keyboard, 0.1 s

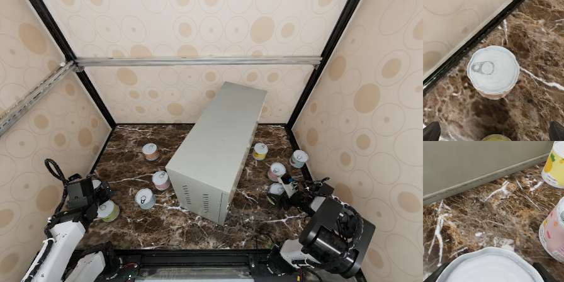R 290 736 327, -56 52 65, 77 4 63, 74. L -486 693 284, -48 70 53, 74 0 67, 97. Camera 799, 0 77 64, 100 0 0

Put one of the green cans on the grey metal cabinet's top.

R> s1 x15
